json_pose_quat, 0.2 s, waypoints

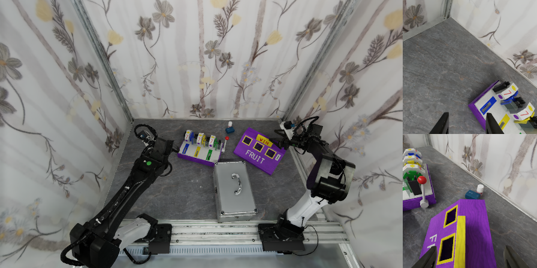R 441 -343 192, 62 69 -37, 76 -65 6, 69. L 317 264 270, 80 27 -53, 50 -79 36, 37. Camera -127 73 901, 63 -1 -77, -1 -100 1
{"right": {"position": [0.441, -0.343, 0.192], "rotation": [0.213, -0.742, -0.363, -0.521], "gripper": 0.069}, "left": {"position": [0.317, 0.264, 0.270], "rotation": [0.028, 0.812, 0.326, 0.483], "gripper": 0.037}}

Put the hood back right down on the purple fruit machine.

{"right": {"position": [0.436, -0.335, 0.183], "rotation": [0.249, -0.745, -0.348, -0.512], "gripper": 0.070}, "left": {"position": [0.317, 0.264, 0.269], "gripper": 0.038}}
